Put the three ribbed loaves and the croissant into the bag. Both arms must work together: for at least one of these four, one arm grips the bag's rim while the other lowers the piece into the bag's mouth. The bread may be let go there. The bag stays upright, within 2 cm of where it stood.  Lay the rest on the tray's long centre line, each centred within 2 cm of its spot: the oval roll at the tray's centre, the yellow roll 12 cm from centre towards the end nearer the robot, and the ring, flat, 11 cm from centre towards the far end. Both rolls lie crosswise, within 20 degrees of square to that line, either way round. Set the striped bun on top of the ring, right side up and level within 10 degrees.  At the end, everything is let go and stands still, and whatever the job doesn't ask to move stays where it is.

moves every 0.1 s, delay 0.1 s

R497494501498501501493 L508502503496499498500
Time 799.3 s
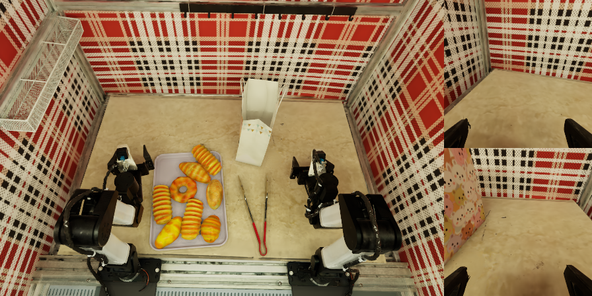C558 R579718376499521598600497502094 L419708377478503598598498522094

R495489502496502501493 L515504505492498496500
R491478504495503502489 L525504509486496492500
R489472507494503503493 L528505510482494490500
R488474506490505503489 L528513509477492489500
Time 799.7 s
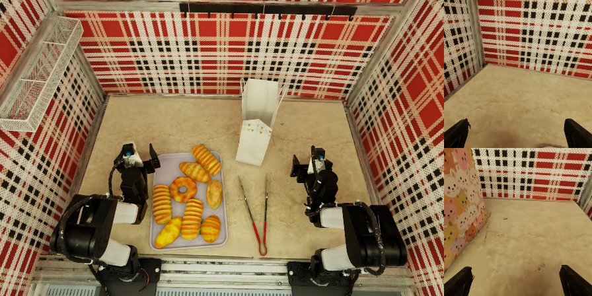C558 R577713377499522597600497502083 L426707380480510597598495521094

R488480504486506503492 L526525506472490490500
R487483502483507503489 L525532504469489490500
R489483501482508503492 L525531502469489491500
R490482500482509503489 L525532500469489491500
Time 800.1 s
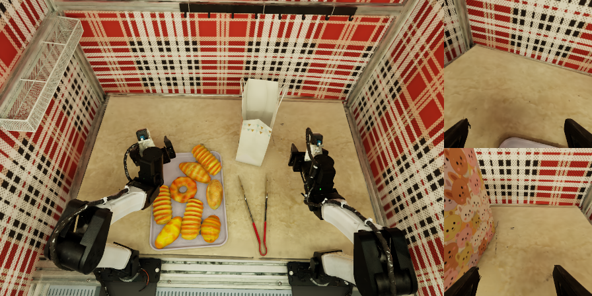C558 R570701380501531595600501499068 L441707386479534592596487526094

R490481499483509503493 L525532498469490491500
R489480498484509503489 L525531496469490491500
R489478498485509503492 L525528495470490492500
R488479499485509502489 L526527494470491491500
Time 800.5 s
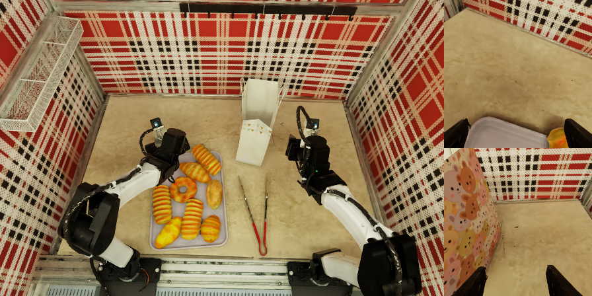C558 R565690383505542591600504493055 L452711391478558578592485536094

R488482499484509501493 L528526493470492491500
R487484499483509501489 L528526491470493491500
R486484498484509501492 L529525490470493491500
R486486498485509500489 L529525488469493490495
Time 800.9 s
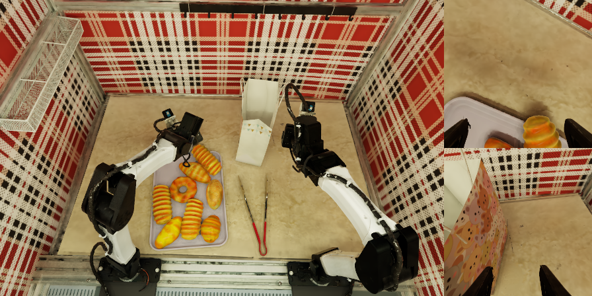C558 R559680386508552585599506487041 L463715395482577562588484545094

R486488497485509500492 L529524488469493490495
R486491498486509499489 L526524486468494491500
R486493498487509499492 L523524483468494491500
R493499495490508498500 L513521478474496495500
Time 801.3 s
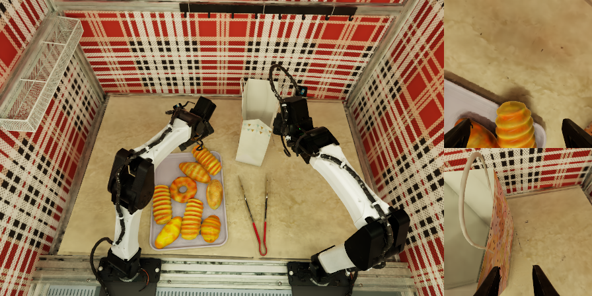C558 R551674389511561578598506481028 L475719399490590542583484553090

R494501494491507498500 L506521475475496495500
R495501495491507497500 L501519475475496496500
R493497498494506498500 L501515482479497496500
R493498498495505498500 L496517482481497497500
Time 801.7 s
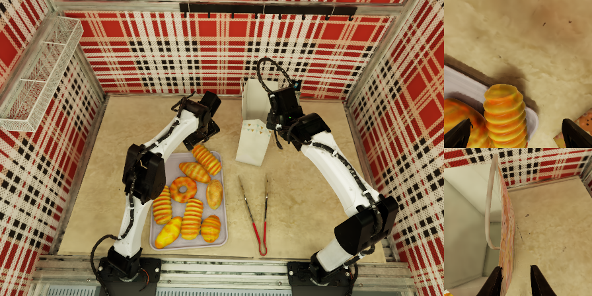C558 R548673389514566573597504477027 L479722397496596528582487556090

R496500496495505498500 L492517480481497498500
R496498498495504498500 L493515482483497499500
R496498498496504498500 L494513485485497499500
R496499497496504497500 L493513483486497500500
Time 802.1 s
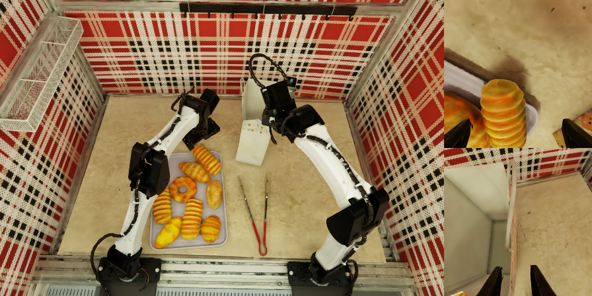C558 R545672391515569570597504475027 L480725397500599517580490559090

R496500497496504497500 L492512484486497500500
R495500498496503497500 L492512485486497499500
R498500498497503497500 L492512486488497500500
R500501496498503497500 L491511485489498501500
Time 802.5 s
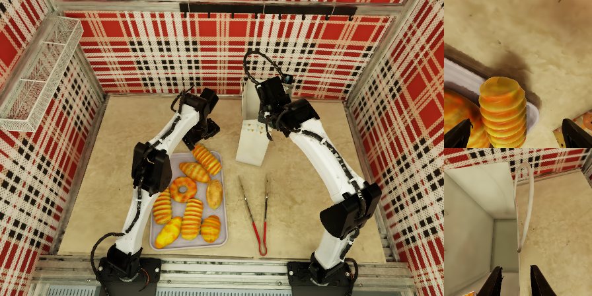C558 R543672391516571568596503473027 L480727396503599511579491561090

R502501496499503497500 L492508485490499502500
R502500496499502497500 L493507486492499502500
R502500497499502497500 L493507487492499502500
R502499498500502498500 L492508487492499503500
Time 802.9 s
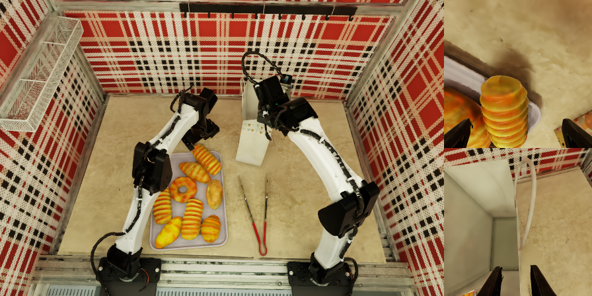C558 R543672391518572567596502472027 L480727395503600509579492561090

R501499498 L492507489493499503500
L494506492495499502500
L497502496
L499498499
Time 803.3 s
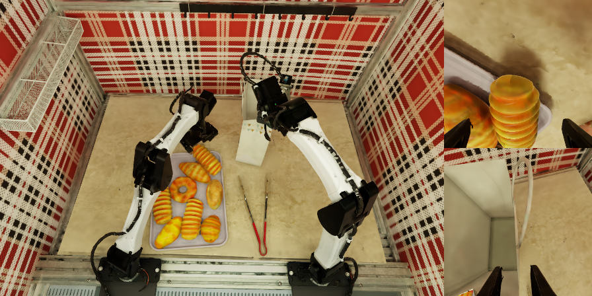C558 R543672390520572567596501471027 L478729393501600503578497562090

hold
hold
L501498501
L501498502
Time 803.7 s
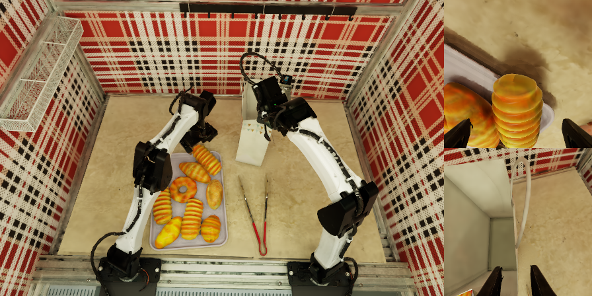C558 R543672390520572567596501471027 L478729393501600502578498562090

L501498502
L501499501
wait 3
R500507505500499500495 L499513498498497501495
R500512509500498500495 L498522498497495501495
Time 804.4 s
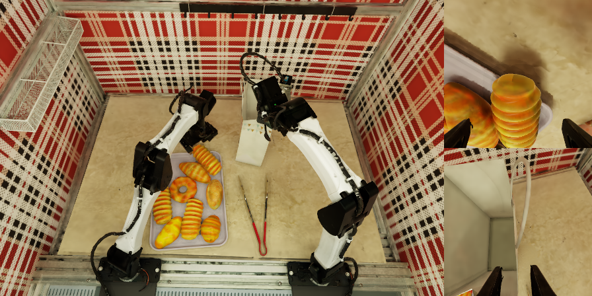C558 R543672390520572567596501471025 L478730392500600502578498563088

R500513509 L499521499498495501492
R501516510 L500521502499496500494
R500515511 L500521504
R502516511 L500521503
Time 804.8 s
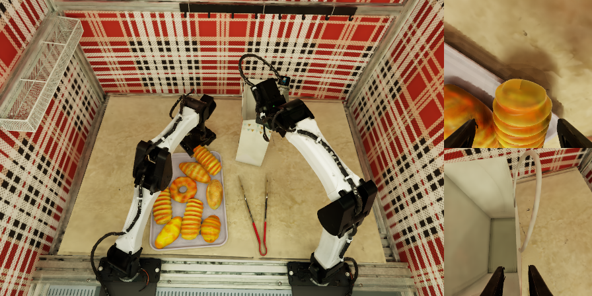C558 R543675392520571568596501472023 L478735391499600500575500566080

R502516510 L500520503500498500500
R501514509 L500516504
R501514509499499500500 L501514504
R501514509 L500515502
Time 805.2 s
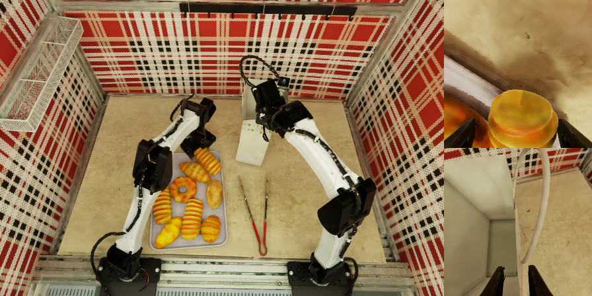C558 R543677394520571568596501471023 L478739392500600500574500567080

R502516508 L500515502
R503516508498500500500 L500515502
R503513506 L500511502500500500495
R503510505 L499510501499500501495
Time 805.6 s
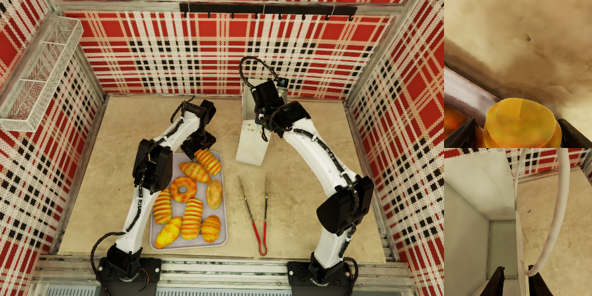C558 R543680395520571567596500471023 L478742392500600500574500567078

R503508504 L499508501499500501490
R502507503 L499508501499500501490
R502507503 L500506502500500500490
R502507503 L500504502501500500490
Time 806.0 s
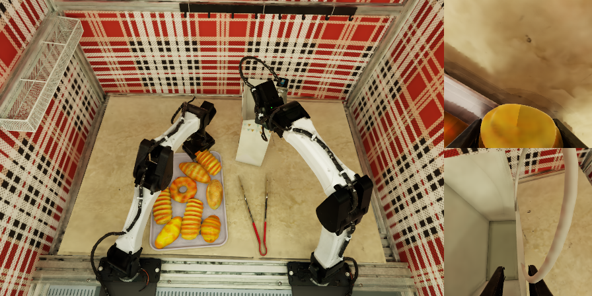C558 R543680395520571568596500471023 L478743392499600500574501567066

R502507502 L500503502500500500490
R501506501 L499503501500500500490
R499503500 L499503500500500501490
L499502500500500500490
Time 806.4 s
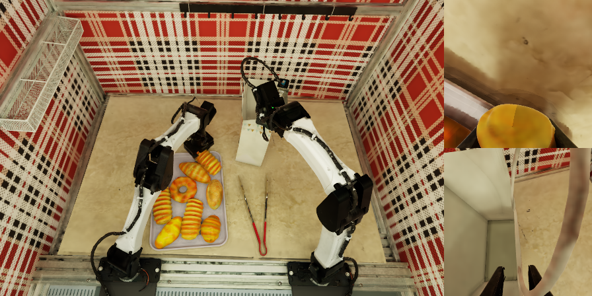C558 R544682396520572567596500471023 L478743392500600500574500567054

L499502499499500501490
L499502498499500501495
L499502499499500501495
L499501500500500500495
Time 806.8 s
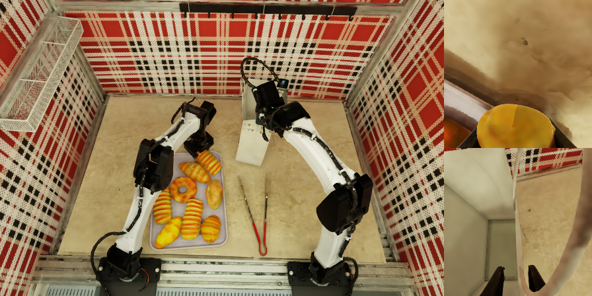C558 R544682396520572567596500471023 L478743392500600500574500567054

L499501500500500500505
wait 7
L499501498
L499501498
L499501498
L499501498
R500500500500500500495 L500486499
R500500500500500500495 L500471499500501500500
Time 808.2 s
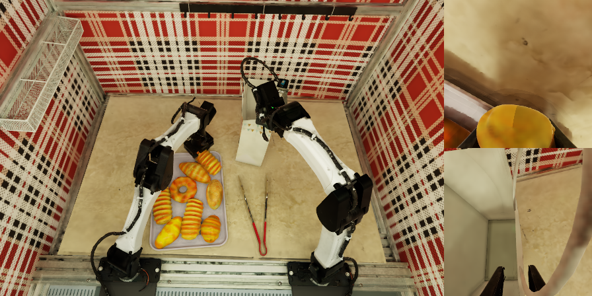C558 R544682396520572567596500471021 L478743392500600500574500567054

R500500500500500500490 L501471500
R501500500500500500491 L504461501505504498500
R501500500500500500492 L507454501508507496500
R500500500500500500494 L510443503512509495500
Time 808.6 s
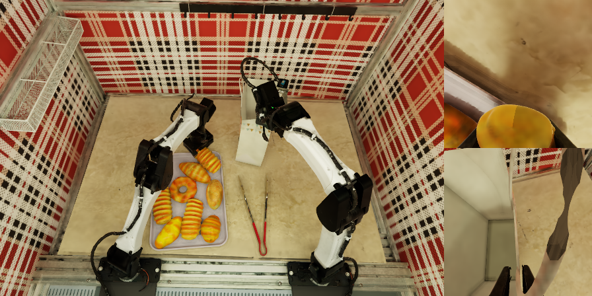C558 R544682396520572567596500471009 L477740393500600500575500566054

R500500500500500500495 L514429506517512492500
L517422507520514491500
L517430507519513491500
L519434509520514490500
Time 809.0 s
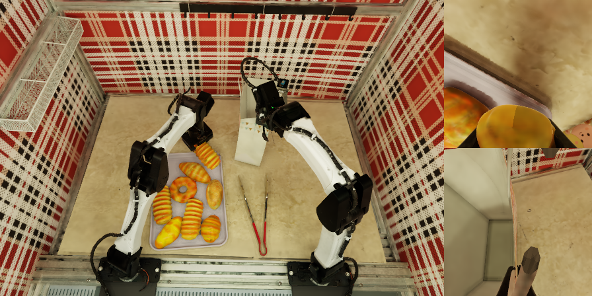C558 R544682396520572567596500471002 L478725394505599511580490559054

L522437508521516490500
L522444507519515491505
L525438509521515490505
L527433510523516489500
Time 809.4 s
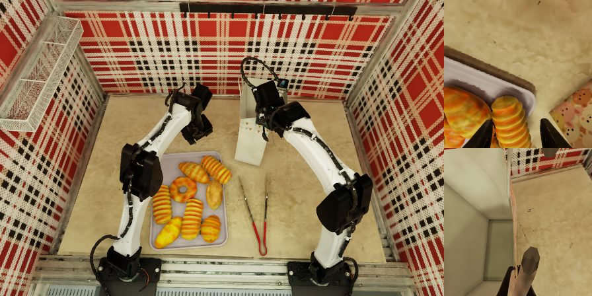C558 R544682396520572567596500471002 L480717395511597520584480550047

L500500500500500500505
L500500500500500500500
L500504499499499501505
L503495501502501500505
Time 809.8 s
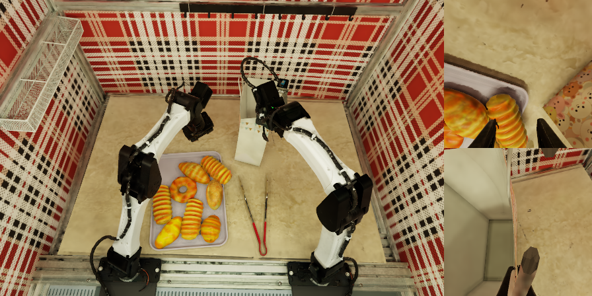C558 R544682396520572567596500471002 L481715395513597522586478545040

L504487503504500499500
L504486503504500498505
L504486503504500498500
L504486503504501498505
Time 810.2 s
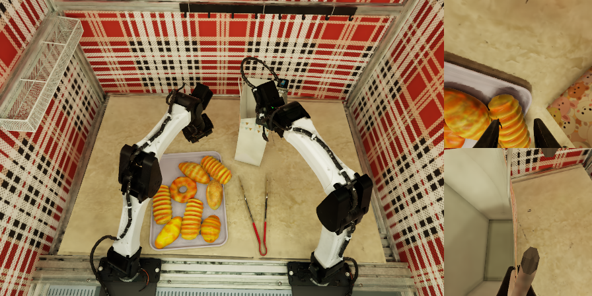C558 R544682396520572567596500471002 L481716395513597521586479546033

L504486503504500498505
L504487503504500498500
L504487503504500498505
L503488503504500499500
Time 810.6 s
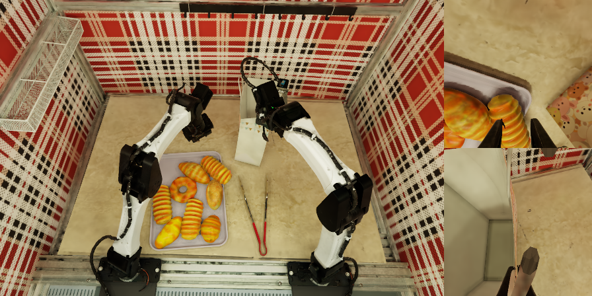C558 R544682396520572567596500471002 L481716395513597521586478546027

L502489503503500499505
L501490502503500499505
L501492501
L500496500501500500505
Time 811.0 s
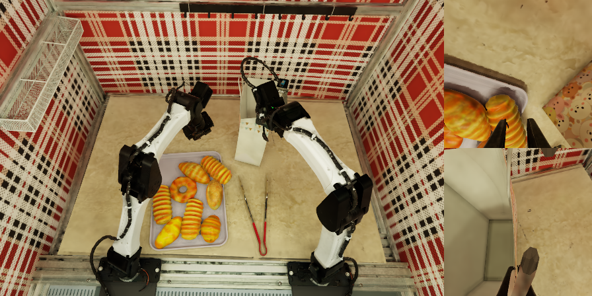C558 R544682396520572567596500471002 L482714396514596524586476545022

hold
L500503500499500500505
L500503500499500500505
L500503500
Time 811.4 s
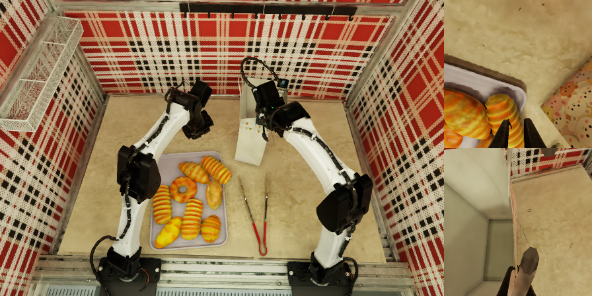C558 R544682396520572567596500471002 L482712396514596525586476545014

L500503500499500500505
L501503500
L501503500499501500505
L500504500499501500505
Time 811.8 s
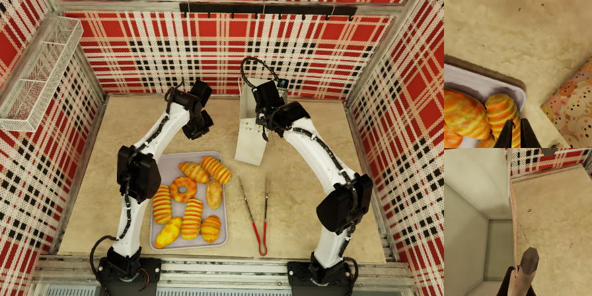C558 R544682396520572567596500471002 L482712396514596525586475545009

L500505499
L500505498499500501505
L501505498
L500505499499500500505
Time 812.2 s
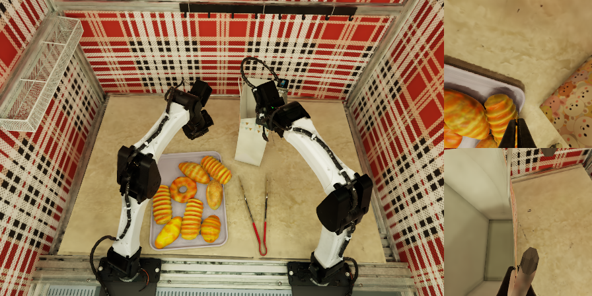C558 R544682396520572567596500471002 L482712396514596525586475545002

L500505499499500500505
L500505499
L500504499499500500505
hold
